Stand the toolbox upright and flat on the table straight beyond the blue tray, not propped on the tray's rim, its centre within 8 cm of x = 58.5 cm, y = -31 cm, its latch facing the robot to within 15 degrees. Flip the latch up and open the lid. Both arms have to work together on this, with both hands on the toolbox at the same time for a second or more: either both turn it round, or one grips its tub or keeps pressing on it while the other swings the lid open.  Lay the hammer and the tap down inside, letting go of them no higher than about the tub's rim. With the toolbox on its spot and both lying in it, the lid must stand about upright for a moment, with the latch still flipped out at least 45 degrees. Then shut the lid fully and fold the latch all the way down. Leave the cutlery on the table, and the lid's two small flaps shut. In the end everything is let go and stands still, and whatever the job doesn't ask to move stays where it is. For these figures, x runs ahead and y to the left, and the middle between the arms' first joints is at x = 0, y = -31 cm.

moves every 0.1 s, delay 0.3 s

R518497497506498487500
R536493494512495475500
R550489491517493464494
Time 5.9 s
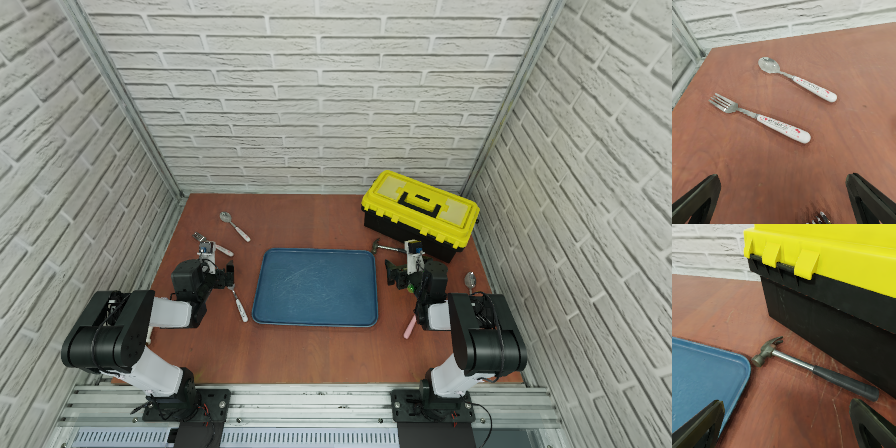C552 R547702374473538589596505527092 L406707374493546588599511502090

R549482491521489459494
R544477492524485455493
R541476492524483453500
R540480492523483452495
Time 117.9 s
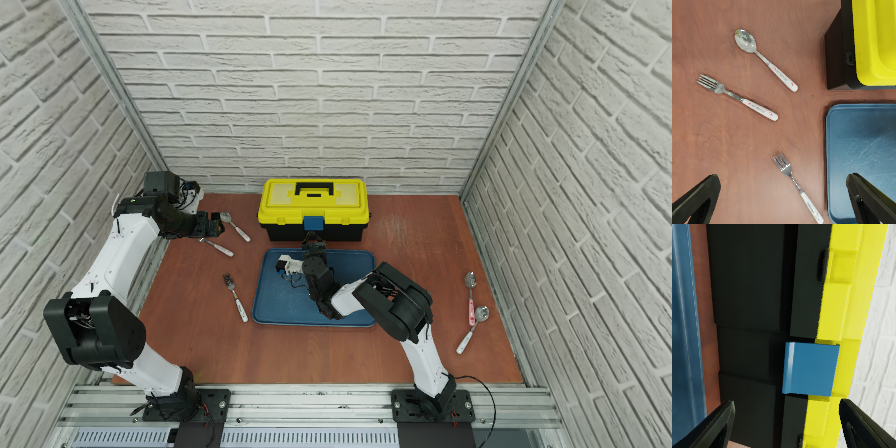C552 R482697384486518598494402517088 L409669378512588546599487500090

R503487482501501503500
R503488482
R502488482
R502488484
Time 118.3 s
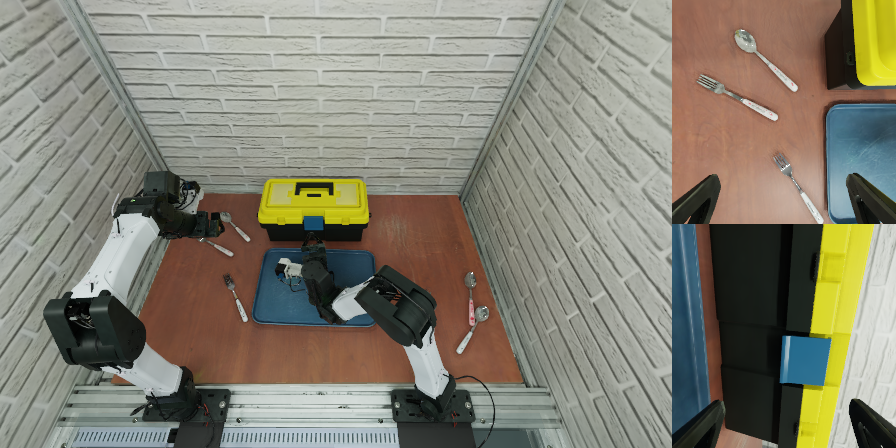C552 R483696381487517598494402517092 L409669378512588546599487500090

R503489488
R503491490
R503492490
R503492490
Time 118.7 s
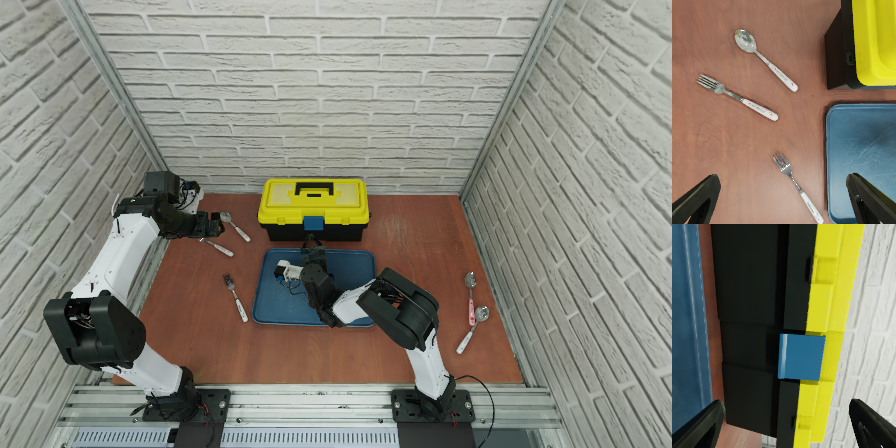C552 R482695379487517598495401516092 L409669378512588546599487500090

R503492490
R502493492
R501496496
R501501498
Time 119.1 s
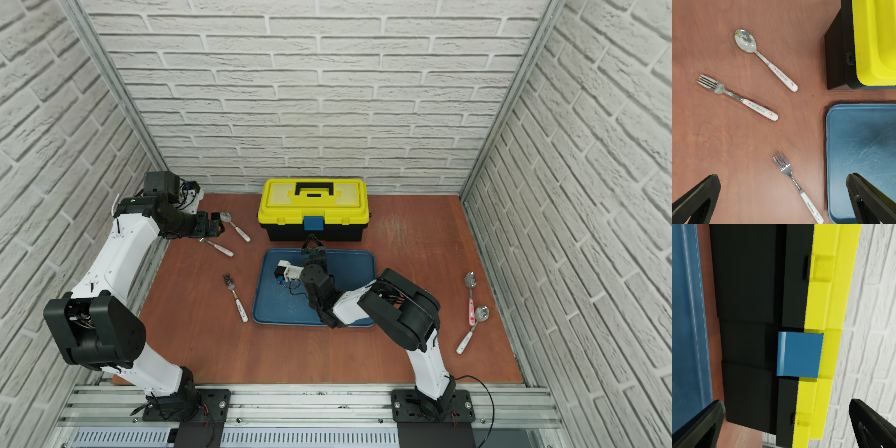C552 R483694378487516598496401516092 L409669378512588546599487500090

R501503499
R501503499
R500502499
hold
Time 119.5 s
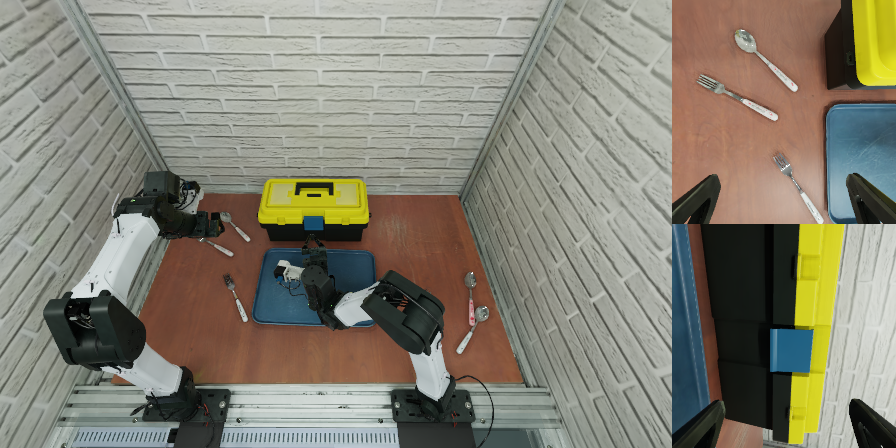C552 R483692377487515598497401515092 L409669378512588546599487500090

hold
hold
hold
hold
hold
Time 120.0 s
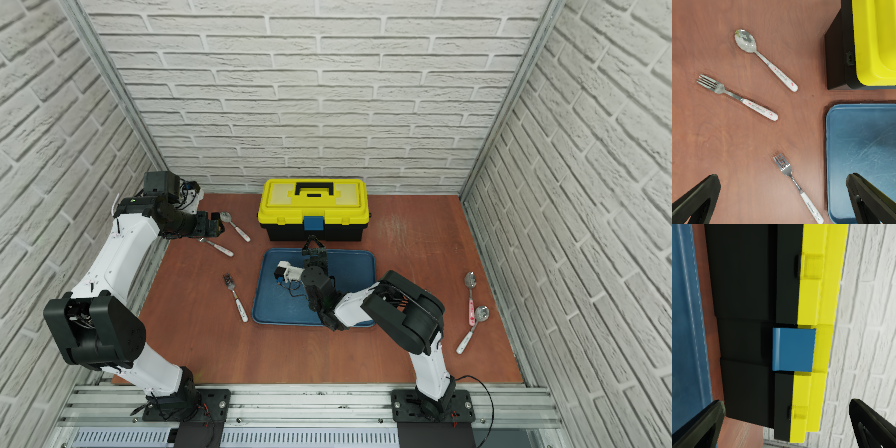C552 R483693376487516598497401516092 L409669378512588546599487500091

hold
hold
hold
hold
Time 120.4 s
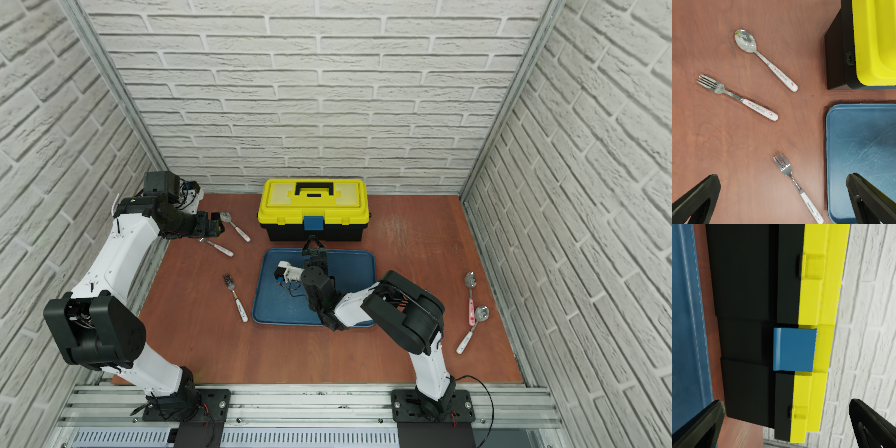C552 R483693376487516598497401516092 L409669378512588546599487500091

hold
hold
hold
hold
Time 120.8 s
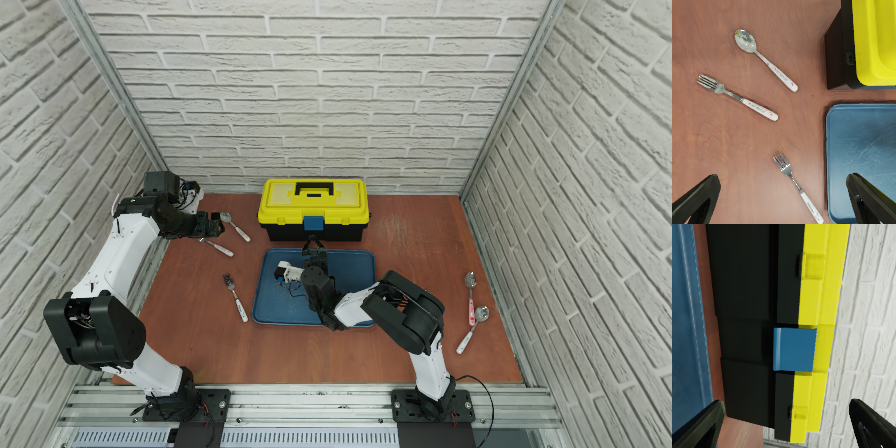C552 R483693376487516598497401516092 L409669378512588546599487500091

hold
hold
hold
hold
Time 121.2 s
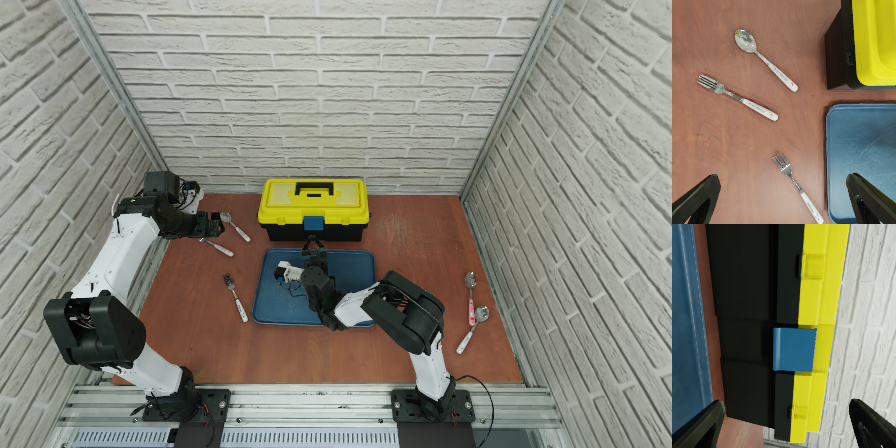C552 R483693376487516598497401516092 L409669378512588546599487500091

done
